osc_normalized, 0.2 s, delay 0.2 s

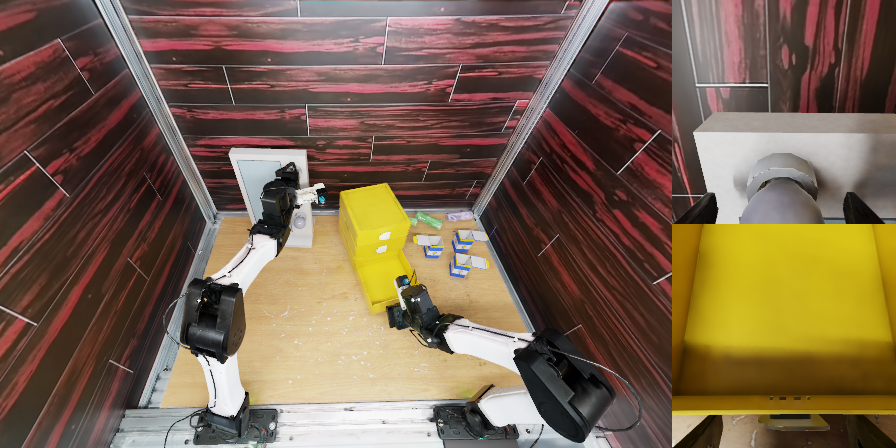R 300 -154 46, 63 17 -76, 26 -97 -1, 72. L 589 177 347, 99 -11 0, 0 0 -100, 76. Camera -76 60 882, 66 -2 -75, -2 -100 1

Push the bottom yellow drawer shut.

[0.000, 0.000, 0.000, 0.000, 0.000, 0.000, -0.66, -0.073, 0.006, -0.030, -0.006, 0.014, 0.000, -0.74]
